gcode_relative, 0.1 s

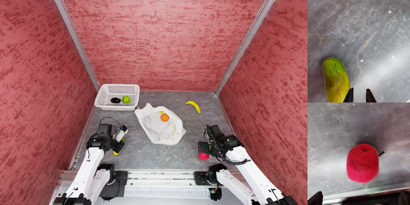R 130 -284 110, 17 -3 -99, -19 -98 0, 91. L 179 249 102, 36 -32 -88, -56 -82 7, 13. Camera -125 56 883, 64 -1 -77, 0 -100 1

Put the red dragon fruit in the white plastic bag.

T2 G91 G1 X-5.5 Y12.3 Z-4.2 A1.3 B0.0 C3.2 S56.6
